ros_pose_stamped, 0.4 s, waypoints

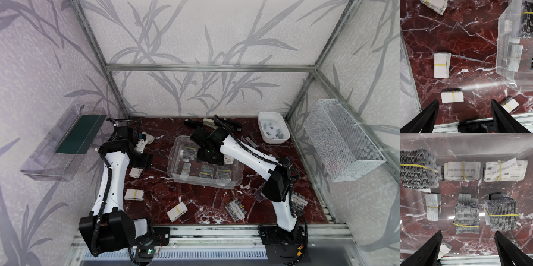R 296 21 154, 21 3 -98, -15 -99 -6, 76. L 266 334 188, 30 -4 -95, -14 -99 0, 79. Camera -120 76 883, 63 -1 -77, -1 -100 1
right_pose: {position: {x: 0.2960, y: 0.0208, z: 0.1536}, orientation: {x: -0.992, y: 0.077, z: -0.102, w: 0.024}}
right_gripper: {position: 0.0763}
left_pose: {position: {x: 0.2664, y: 0.3343, z: 0.1877}, orientation: {x: 0.986, y: -0.069, z: 0.155, w: 0.010}}
left_gripper: {position: 0.0790}

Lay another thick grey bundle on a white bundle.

right_pose: {position: {x: 0.2792, y: 0.0248, z: 0.1191}, orientation: {x: -0.994, y: 0.082, z: -0.067, w: 0.001}}
right_gripper: {position: 0.0760}
left_gripper: {position: 0.0800}
